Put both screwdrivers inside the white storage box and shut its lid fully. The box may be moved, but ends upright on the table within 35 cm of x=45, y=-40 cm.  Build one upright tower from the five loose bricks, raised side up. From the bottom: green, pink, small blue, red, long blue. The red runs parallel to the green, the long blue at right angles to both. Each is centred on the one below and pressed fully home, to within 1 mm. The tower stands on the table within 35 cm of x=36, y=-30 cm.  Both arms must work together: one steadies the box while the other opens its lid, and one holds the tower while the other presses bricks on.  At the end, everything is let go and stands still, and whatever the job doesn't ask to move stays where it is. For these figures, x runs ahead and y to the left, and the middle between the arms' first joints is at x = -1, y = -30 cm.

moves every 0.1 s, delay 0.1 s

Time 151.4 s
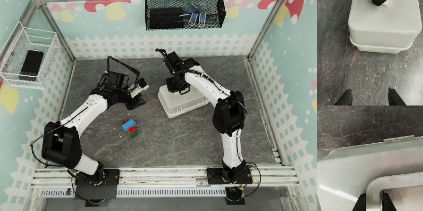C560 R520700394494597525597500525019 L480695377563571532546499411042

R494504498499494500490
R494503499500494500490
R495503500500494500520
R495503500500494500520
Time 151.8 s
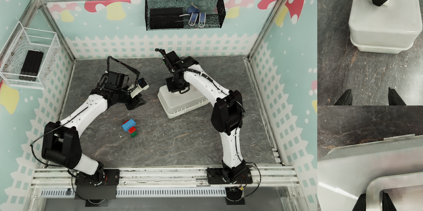C560 R520700393494597525597499526020 L480695377563571532546499411042

R494503500500495500517
R491502503501496502500
R491502503501497502500
R491502503501497502500
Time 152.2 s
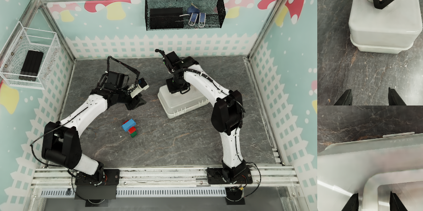C560 R521700393496597524596497529036 L480695377563571532546499411042

R493491500501498502500
R494481497
R496472491
R500466492503500503500
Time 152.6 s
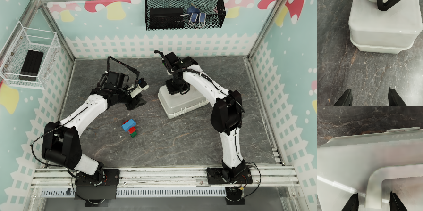C560 R520700389497598518595497532036 L480695377563571532546499411042

R502463496506502504500
R502459499508502505500
R500458504511502506500
R499455505512502507500
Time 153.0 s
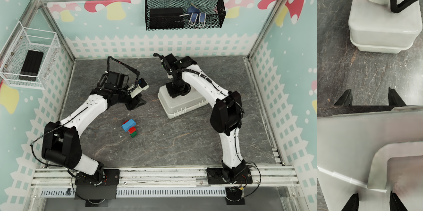C560 R522699384500599512594496533036 L480695377563571532546499411042

R499456507513503508500
R499458507513503507500
R498459507513503507500
R498461507512503507500
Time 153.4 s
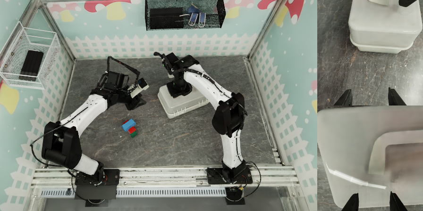C560 R522695382499599513594497534036 L480695377563571532546499411042

R499462507512503507500
R500463508512504507500
R499464510512504507500
R498466511512504507500
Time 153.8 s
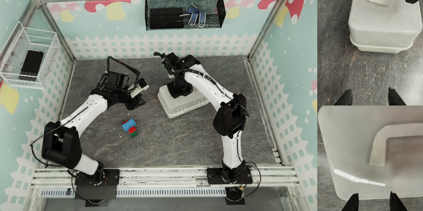C560 R523693380499599513594497534036 L480695377563571532546499411042

R498468512512504507500
R497468513512504507500
R496468514513504507500
R496468514513504507500
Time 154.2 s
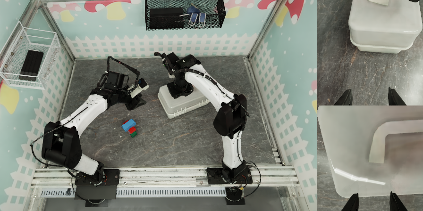C560 R523692380499599513594497533036 L480695377563571532546499411042

R497471513512503507500
R498480511509502505500
R499492508505502502500
R500502506
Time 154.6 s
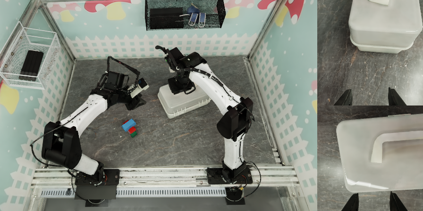C560 R521684382492597523595500531036 L480696377563571532546499411042

R501505504
R501506502
R501506501
R500506501
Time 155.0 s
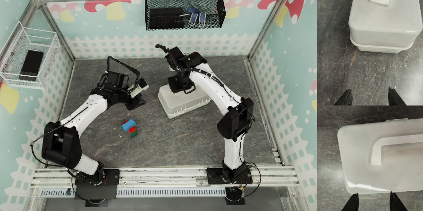C560 R521684383492597525595500531036 L480696377563571532546499411042

R500506500
R500506500
R500505500
R500505500
R500503499
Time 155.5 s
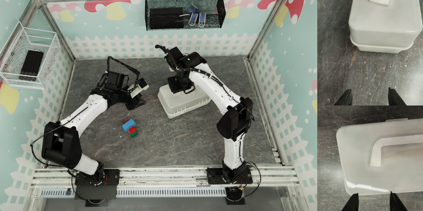C560 R521685383493597524595499531036 L480696377563571532546499411042

hold
hold
hold
hold
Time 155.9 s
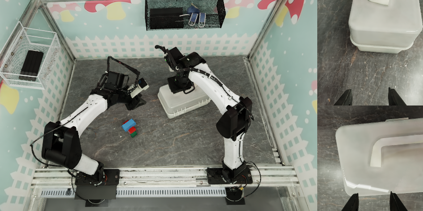C560 R521685383493597524595499531036 L480696377563571532546499411042

hold
hold
hold
hold
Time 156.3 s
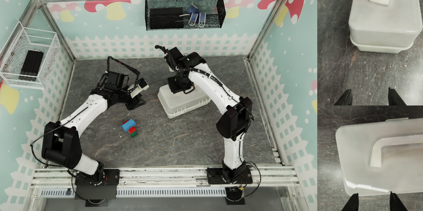C560 R521685383493597524595499531036 L480696377563571532546499411042

hold
hold
hold
hold
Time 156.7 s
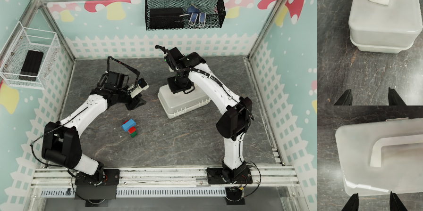C560 R521685383493597524595499531036 L480696377563571532546499411042

done
